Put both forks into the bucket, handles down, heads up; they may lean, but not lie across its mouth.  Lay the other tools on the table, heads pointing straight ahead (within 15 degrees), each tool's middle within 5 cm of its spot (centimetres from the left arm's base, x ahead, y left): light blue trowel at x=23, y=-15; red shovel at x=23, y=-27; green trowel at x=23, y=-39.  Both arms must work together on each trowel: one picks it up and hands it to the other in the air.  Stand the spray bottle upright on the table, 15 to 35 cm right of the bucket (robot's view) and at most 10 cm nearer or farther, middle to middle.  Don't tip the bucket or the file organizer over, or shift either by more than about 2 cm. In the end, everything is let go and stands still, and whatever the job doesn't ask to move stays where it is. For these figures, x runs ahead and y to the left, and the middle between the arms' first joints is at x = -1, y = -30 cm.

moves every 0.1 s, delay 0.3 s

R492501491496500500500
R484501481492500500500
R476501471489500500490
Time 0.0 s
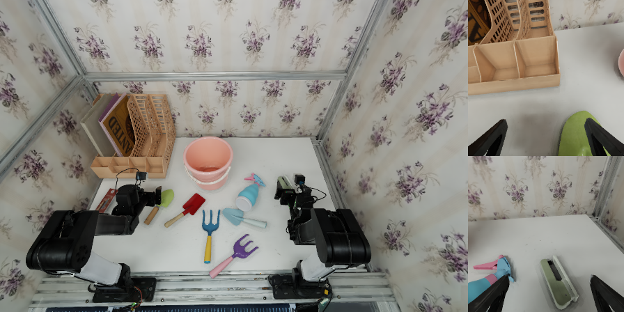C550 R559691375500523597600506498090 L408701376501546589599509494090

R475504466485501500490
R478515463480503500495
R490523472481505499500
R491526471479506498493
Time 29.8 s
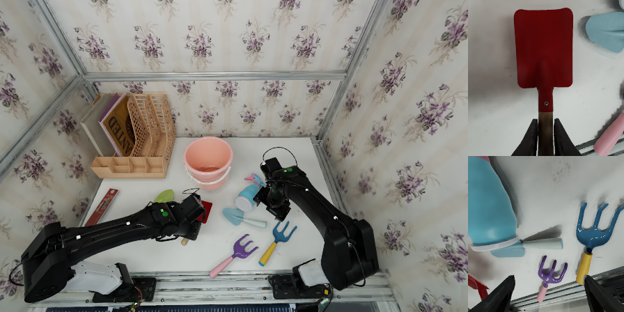C550 R530690341484599504578515439077 L462699328513595530596496471017

R487500533504496508500 L516515511501479505490
R488501530504496508500 L508520508502485505490
R489500524503497507500 L498523504502490505490
R490499522503497507500 L494525502502493505490
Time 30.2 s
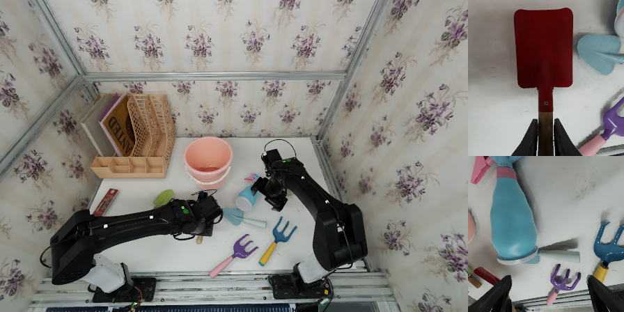C550 R528690353478597506578521441084 L472701330508595531599495490017

R490499519503497506500 L493525501503495505490
R492500515502497505500 L491526500502496506490
R493500513502498504506 L490524499502497507490
R493501512502498504506 L491522499502498507490
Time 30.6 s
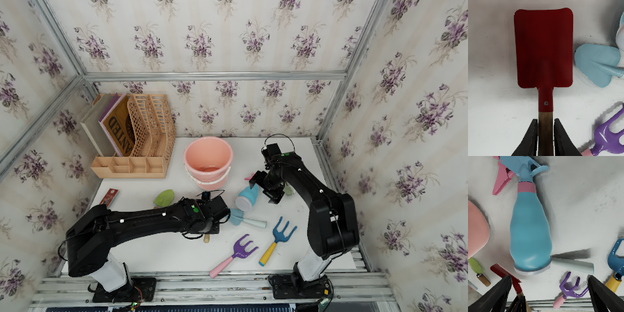C550 R526691360473596508578527443084 L476704332506595531600494498017

R493501512502498504500 L490521499502498507490
R493501512501498504500 L489522498502498507490
R494500511501498504500 L488521498502498507490
R495500508501499503500 L488519498501498507490
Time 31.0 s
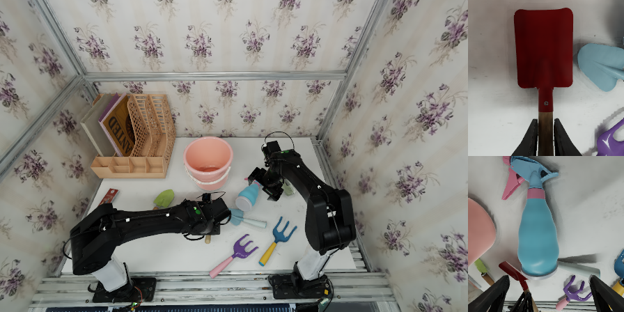C550 R525691363471595509577529444089 L476707332506595532600494500017

R495500504501499503500 L489517498501498507490
R495500503 L489515498501498507490
R495500503 L489515498501498507490
R496500503 L488514498501498507490
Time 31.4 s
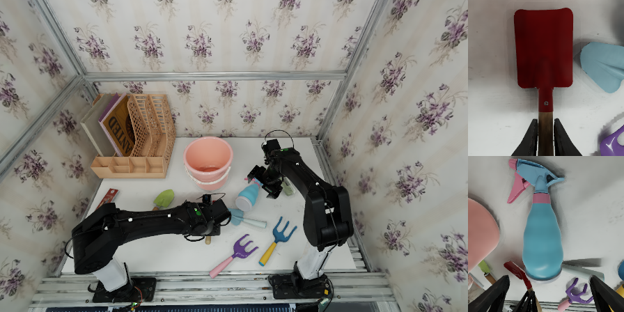C550 R525691366469595509577530444089 L476709332506595532600494500017

R496500502 L488514498501498507490
R497501501 L489513497501499507490
R498500501 L492508498501499505490
L496503500
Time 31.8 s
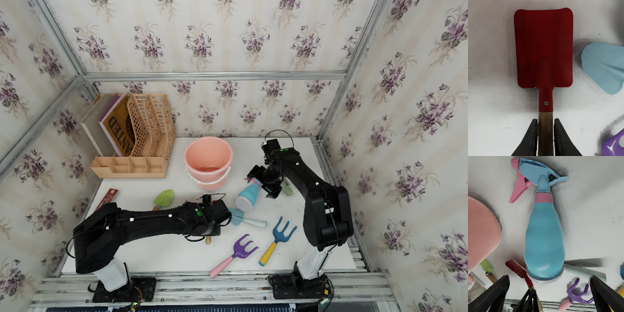C550 R524691366468594509577532445089 L476710332505595532600495500017

L498500501
hold
hold
hold
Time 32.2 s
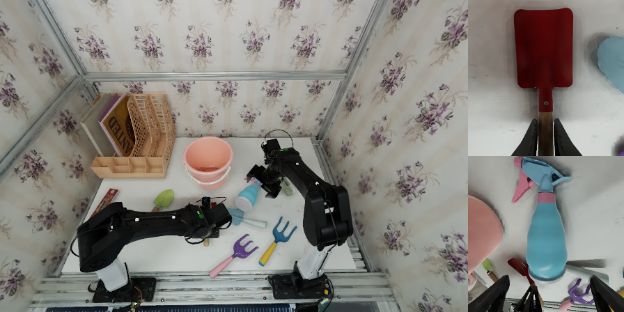C550 R524691367467594510577533445089 L474712332500594533600500501017

hold
R499502500498498501500 L500500499500500500531
R498504501496497502500 L500500499500500500531
R497508502493496504500 L500500499500500500525
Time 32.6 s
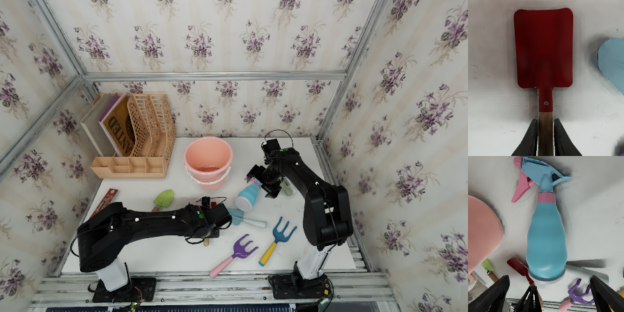C550 R524691367467594510577533445089 L473712332500594533600500501017

R497511500490495506500
R495518500488493507500 L500491498
R492524499487492508500 L500481497
R490528498489494507500 L500466496
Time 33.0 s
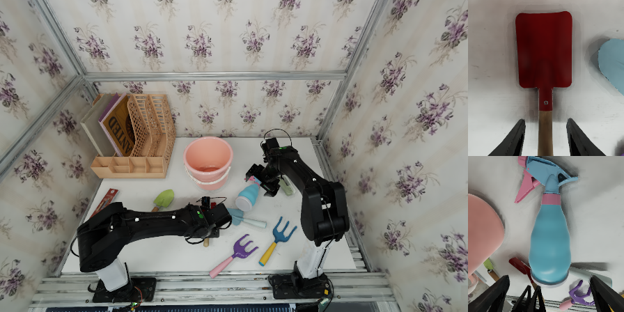C550 R522692369464593506578533447089 L473712332499594534600500502047

R489529497493496505500 L503451497
R491522497496498503500 L504450498501500496500
R492519499 L502453497
R494519497 L497462496
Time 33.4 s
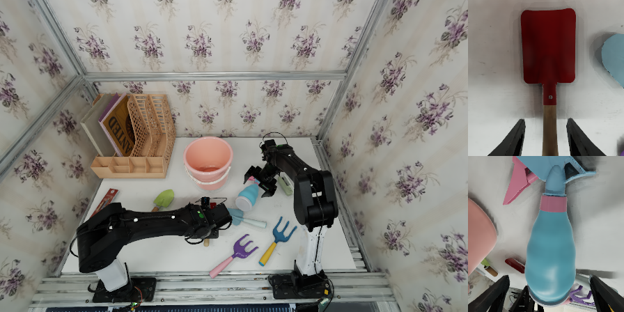C550 R520701371459591494579532448089 L473710331497595532600502501047

R494520495497500501500 L497466495
R494518494497500500500 L498468496
R494515493497500500500 L499471497
R495513493497500500500 L499474498
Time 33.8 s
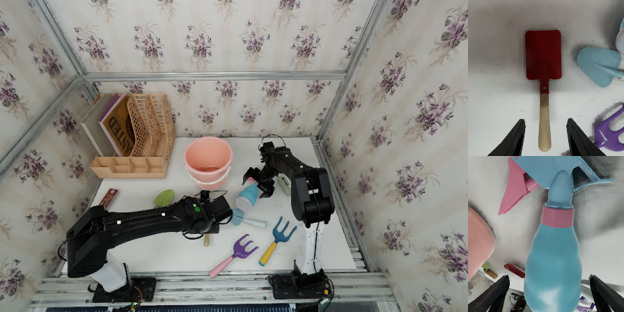C550 R519705373457590494578534448089 L474698331499594533600500501047

R496512492496500500500 L500476498
R497512492496500500500 L500477498
R497512491495501500500 L501477499501501497500
R497511491496501500500 L501476499501501497500
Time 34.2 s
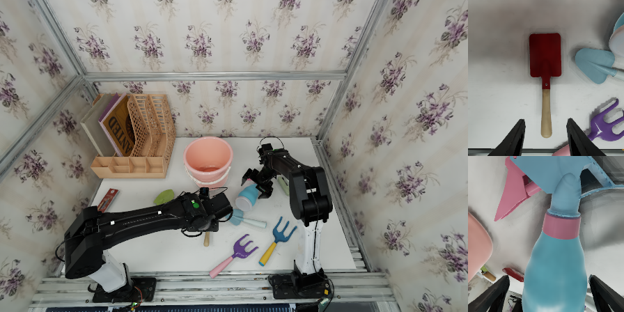C550 R518708373457590495579535449089 L473693330498594533600502501047

R496510490496501500500 L502477500501501497500
R497509490496500500500 L502480500501500497500
R497508490495500500500 L502483499501501497500
R498508490495501500500 L501486499501501497500
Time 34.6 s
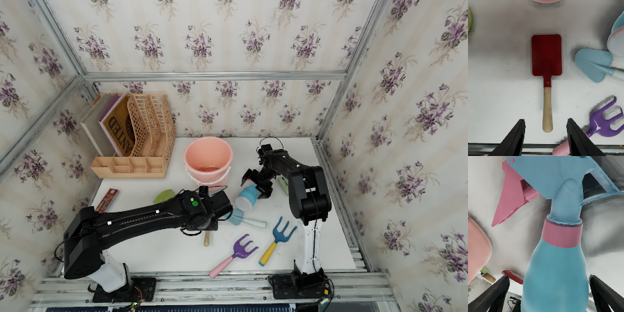C550 R518709374457590495579535449089 L473690330497595532600502502047

R498507490495501500500 L502487500501500496500
R498506490496501500500 L502486500501500496500
R498505491496500500500 L502486500501500496500
R498504493 L503488500501500496500
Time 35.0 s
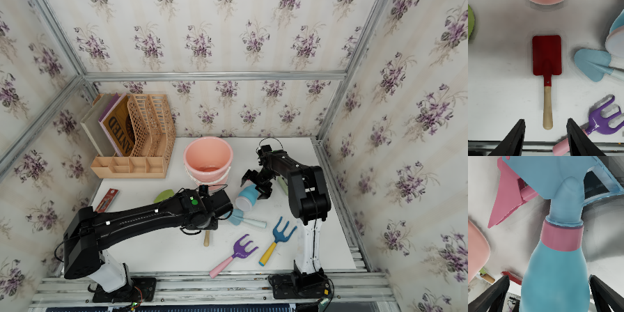C550 R518710374457590494579535449089 L473689330497595532600503501047

R499501497 L502492500
R500501497 L501498500
R501500498
R501500498
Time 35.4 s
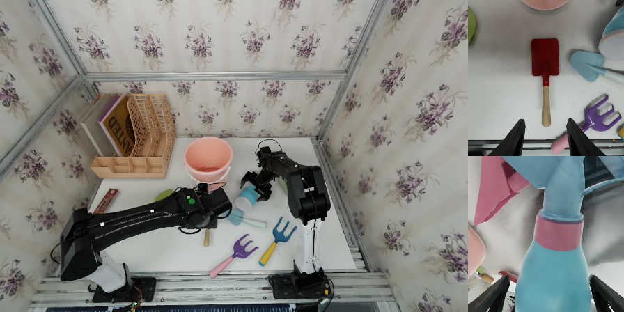C550 R517712372456590492579534448089 L473686330500594534600500501047

hold
hold
hold
hold
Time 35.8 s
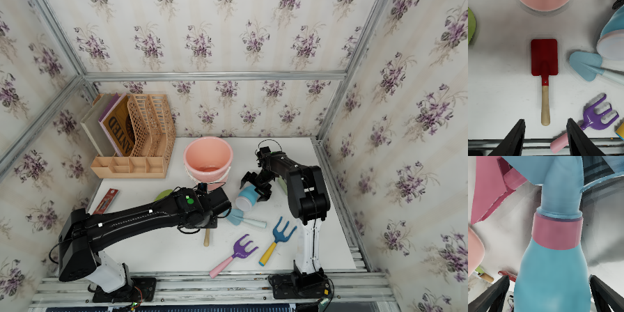C550 R517712371456590491579533448089 L473685330500594533600499501047

hold
R500500500500500500460
R500500500500500500460
R500500500500500500460
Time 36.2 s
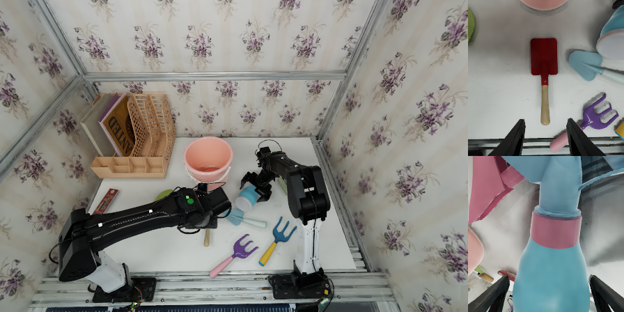C550 R517712371457590491579533448089 L473685330500594533600499501047

R500500500500500500460
R500500500500500500460
R500500500500500500460
R500487500
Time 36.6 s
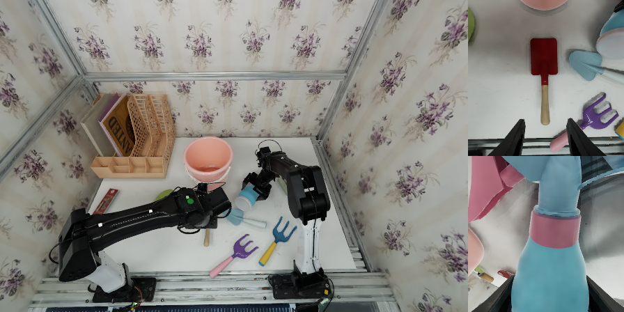C550 R517712371457590491579533448072 L473685330500594533600499501047

R500474500
R500457500
R500441503
R500449504504500501490
R500461501504500501490
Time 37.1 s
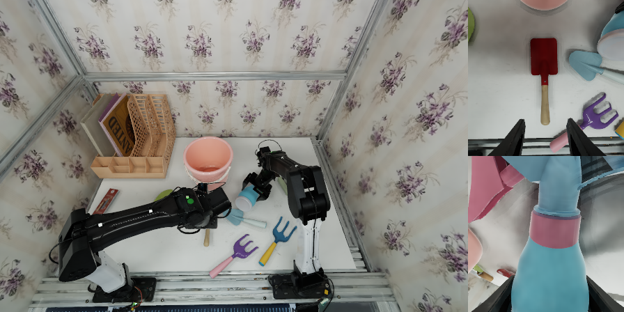C550 R517710370457590489579531447072 L473685330500594533600499501047

R501476498
R501484500
R500484503504500501490
R499484505505500501490
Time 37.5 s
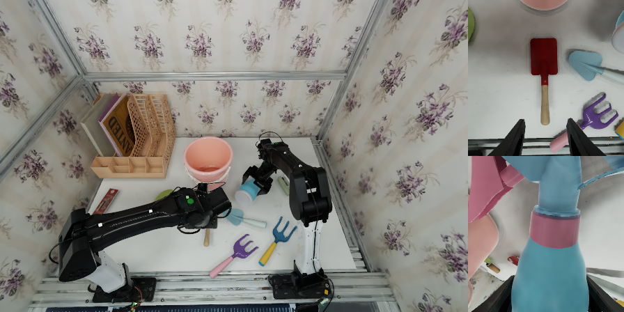C550 R517700371457590489579531447072 L473685330500594533600499501047

R499485505505500501490
R499486505505500501490
R500492504503500500490
R500498501
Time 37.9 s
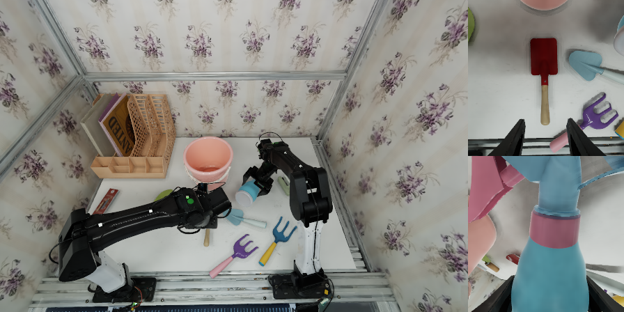C550 R517699370457590488579531447072 L473685330500594533600499501047

R500503500
R501504499
R501503500
R501504500
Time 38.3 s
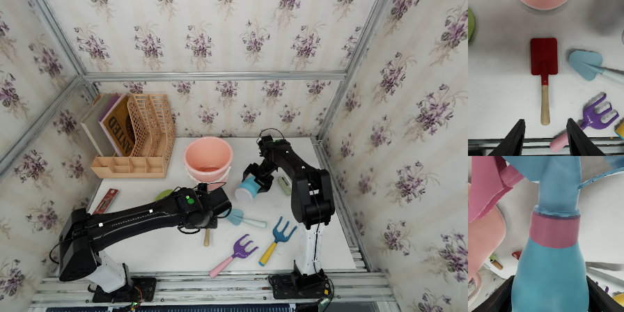C550 R517695371456590492578534448072 L473685330500594533600499501047

R501503499
R501503500
R501503500
R501503500
R500503499
R500503500
R500503500
R500503499
R500503499
R500503499
R500502499
R501502501503500500490
R502501503506500499490
R505499506512500498490
R506493510518500497490
R507485515525499496490
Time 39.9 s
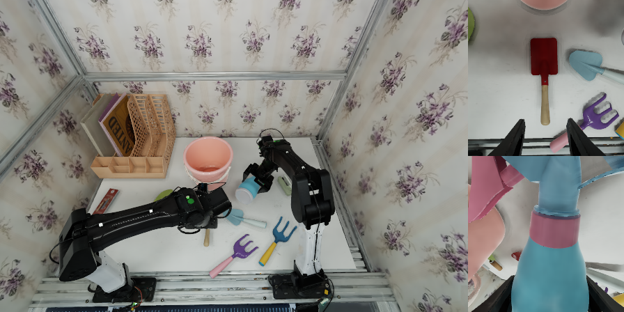C550 R517697371457590492579533448072 L473685330500594533600499501047

R507480520530499496490
R508480523533499496490
R508482525534498496490
R509482527534498495490
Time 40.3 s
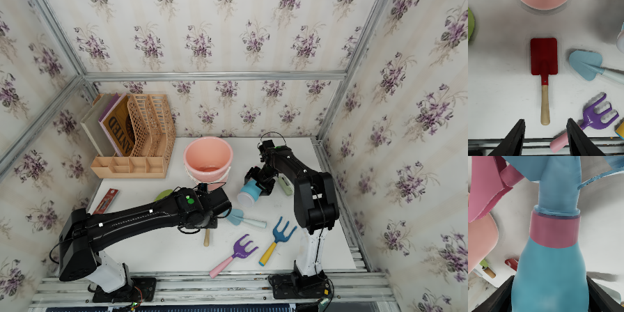C550 R520699371461592501580534451072 L473685330500594533600499501047

R508480529535498495490
R507478531536498494490
R507476531537497494490
R506475533537497494490
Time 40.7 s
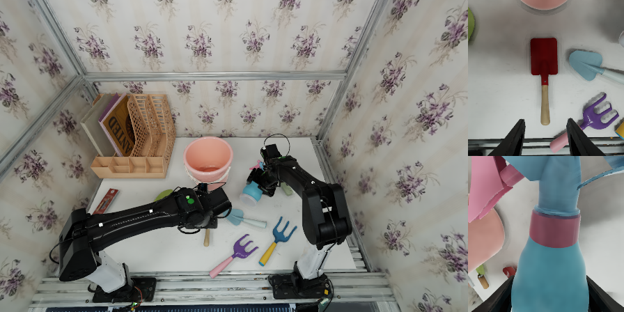C550 R523698372465591522583541461072 L473685330500594533600499501047

R506473534537497493490
R504472536538498493490
R503470537538498492490
R502468538538497491490
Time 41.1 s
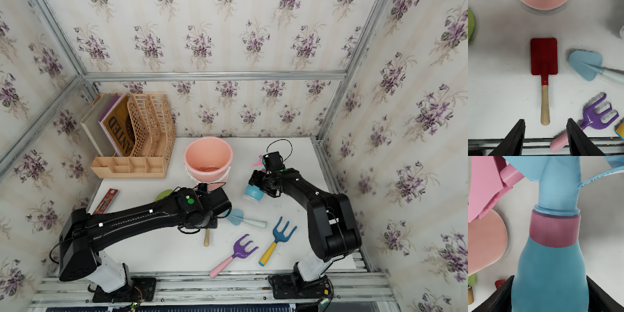C550 R525698376471585544586543474072 L473685330500594533600499501047

R502465539539498491490
R501464540539498490490
R501467539538498490490
R500469539537498489490
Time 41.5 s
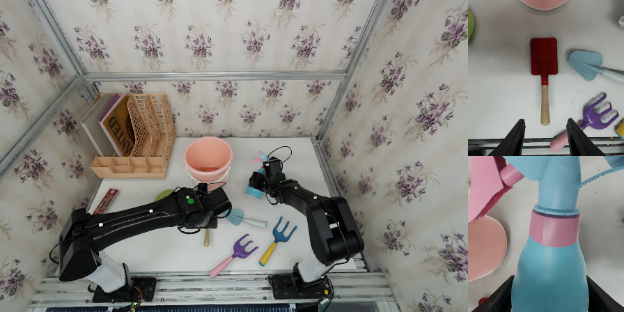C550 R527699381476574562591540488072 L473685330500594533600499501047

R499472538536499488490
R498470537536499488490
R498467536537499488490
R499465535537499488490
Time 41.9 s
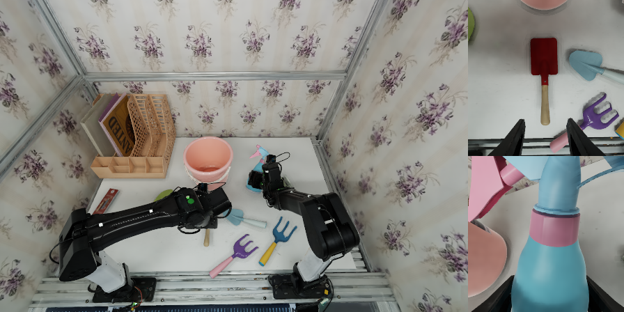C550 R527697389480558579595532501072 L473685330500594533600499501047

R500463533538499488490
R499465531537499488490
R499467529537499488490
R499474523530500492490
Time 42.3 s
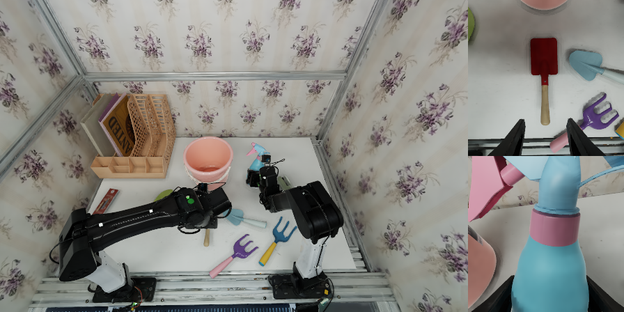C550 R526699398484541590598517510072 L473685330500594533600499501047

R501479516524500495490
R502483510518501498490
R503486507515501499490
R503488507512501500490
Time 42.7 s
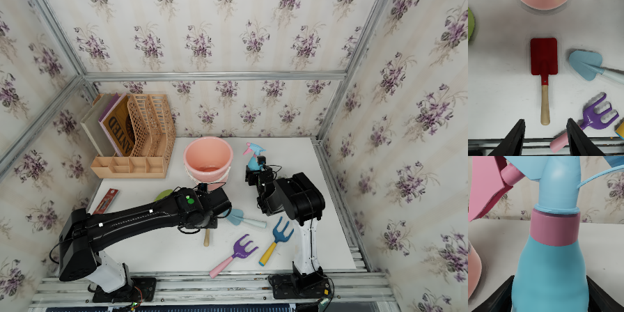C550 R525700405484521596599503516072 L473685330500594533600499501047

R503489505510502500490
R503491504508501500490
R503494503507502500490
R504497503506502500490
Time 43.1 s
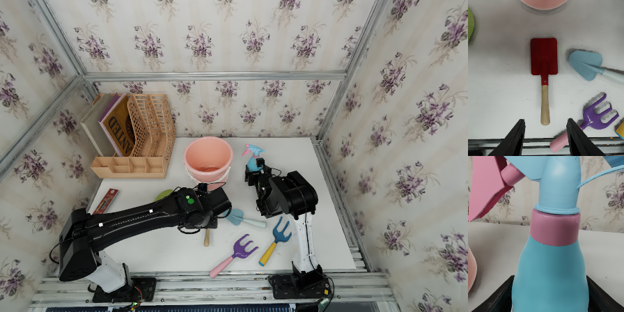C550 R524701406483513598599500517072 L473685330500594533600499501047

R504499503505502500490
R504498503504501500490
R504497502503501500490
R504498501
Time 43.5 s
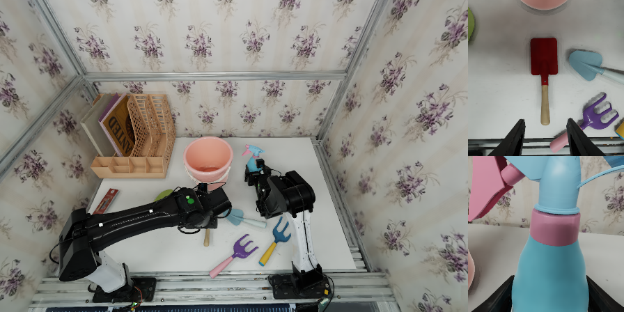C550 R524701406484510598599499516072 L473685330500594533600499501047

R503498501
R503498501
R503498501
R503498501
R502498501
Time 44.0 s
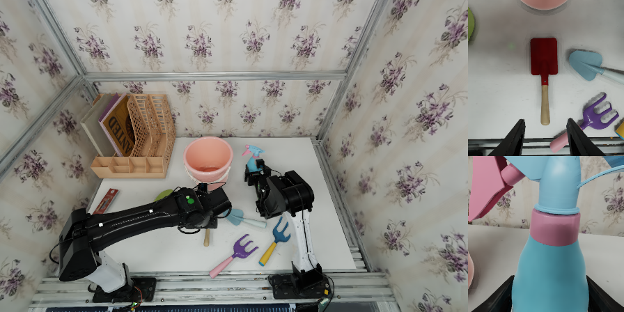C550 R524701407484509598599499516072 L473685330500594533600499501047

R501498501
R501497501
R501498501
R501498501
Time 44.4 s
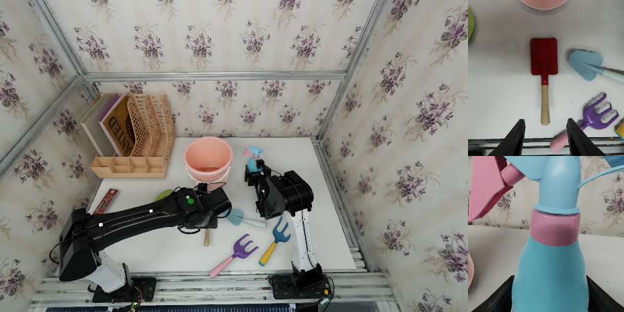C550 R524701407484508598599499516072 L473685330500594533600499501047

R501498501
R501498501
R501498500
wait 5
R501499500501501500519
R501499500500501500519
R501499500500500500517
hold
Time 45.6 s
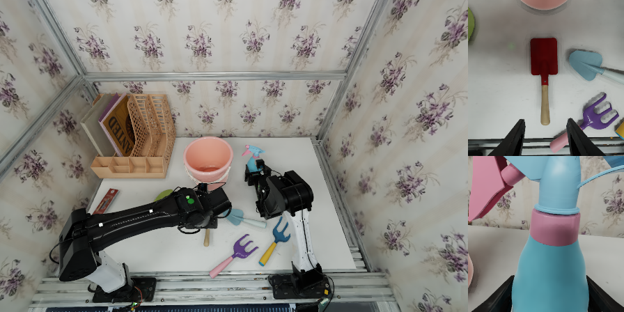C550 R524701407484507598599499516072 L473685330500594533600499501047

hold
hold
R498499499
R498499500
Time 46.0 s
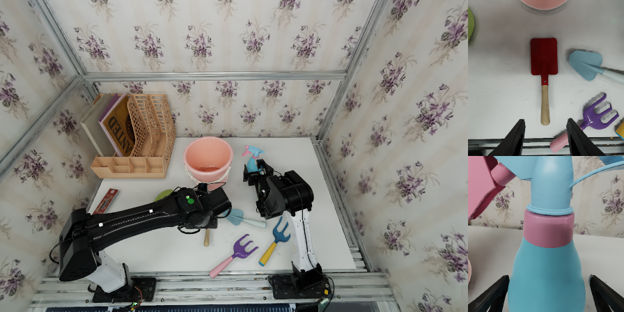C550 R525701407485507599599499516089 L473685330500594533600499501047

R500496490
R501494480498500500500
R503490466496500499500
R504479461497500499500
R503477465
R501484464496497497483
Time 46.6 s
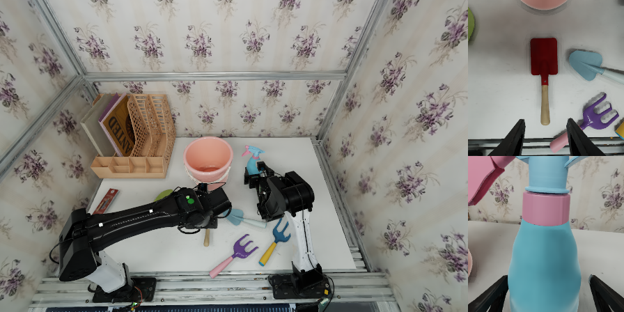C550 R526703403485511598599498515089 L473685330500594533600499501047

R502495461491495494483
R502499458488494492490
R499501457486491489486
R496507455482489487486
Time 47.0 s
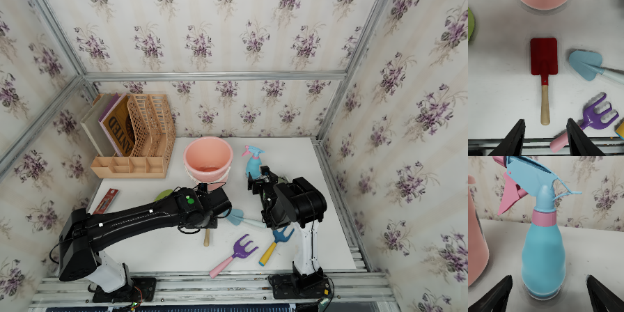C550 R529697391485515598599497516078 L473685330500594533600499501047

R493514456478487485486
R491520458476486483493
R488527464473485482500
R487533467471485481500
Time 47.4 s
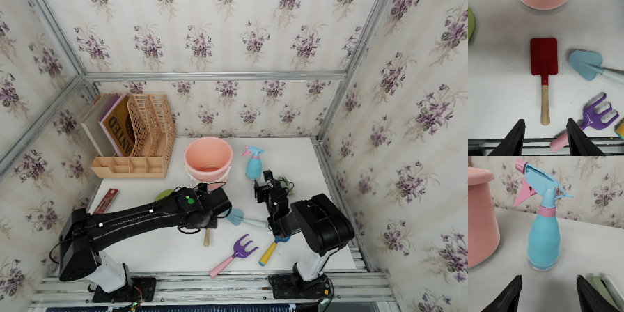C550 R531692379481526595597490522058 L473685330500594533600499501047

R485529471471485481500
R485521473473485482500
R486517472474485482500 L495499500501502500500
R487516470474485483500 L491498500501503500500
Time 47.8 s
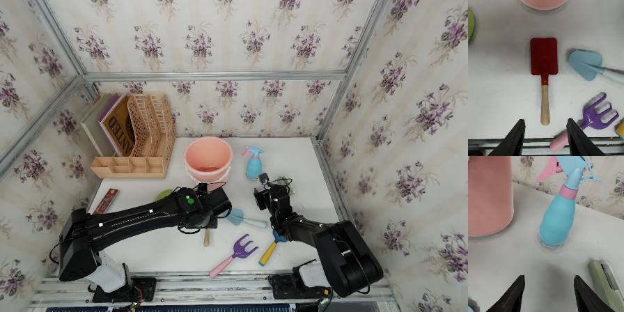C550 R528694370476547585592482536054 L473685330500594533600499501047

R488516469474485483500 L483497499501505500500
R489514469475485483500 L475495500502506500500
R490515469475486483500 L468491502503508499500
R490516468474486482500 L466490502503509498500
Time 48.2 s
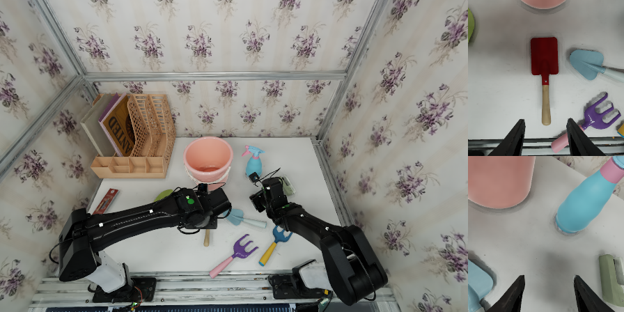C550 R524697365476568569583477551054 L473686330500594533600500500047

R491515467474486482500 L464491501502511498505
R493513468474486482500 L465492500502513499505
R494511467475487482500 L466493500502514499500
R496510467475487482500 L467494499502514499500
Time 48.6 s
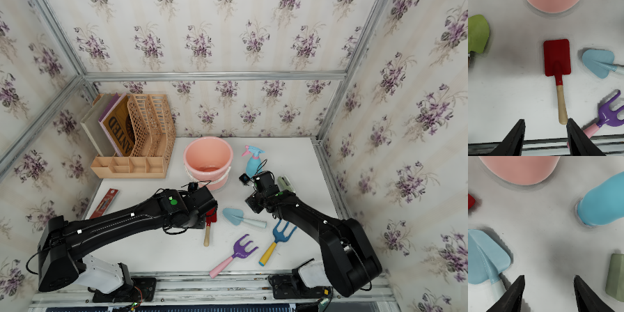C550 R520698360479584551572478566054 L463684330502594535600501494048

R496509466475487482500 L467495499502515499500
R497508466475487482500 L467495499502515499500
R498507466475487481500 L468495499501516499505
R499506465475487481500 L469495498501516498505
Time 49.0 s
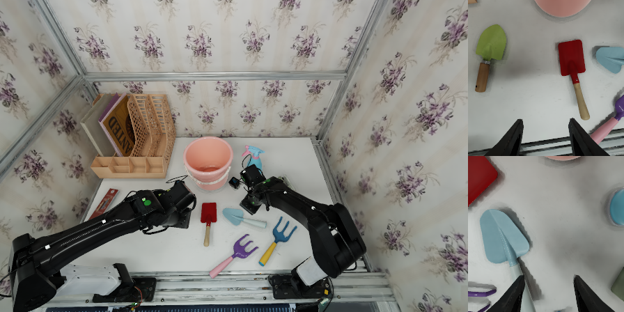C550 R515700355488595529559483579054 L450681331505593537599501485052

R501514468476489480500 L470496497501517499500
R504520470478491479500 L471498494501517499500
R507517475483493483500 L483500494500514500500
R510517480488496488500 L491501493500513499500
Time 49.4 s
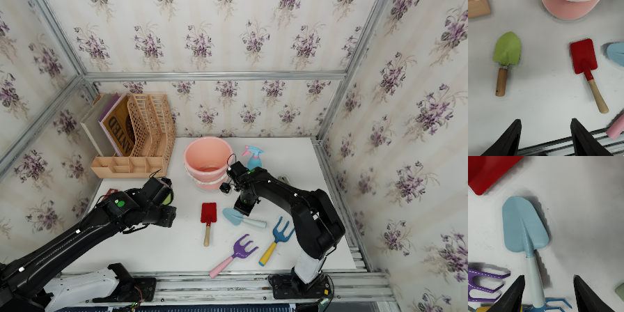C550 R511702350499600510547492588054 L438679333509592539597500476056

R509513486493498492500 L496502494499511499500
R507515489495498494500 L494501495500509498500
R507518489495498495500 L495501496500507498500
R507518488495498495500 L497501496500506498500
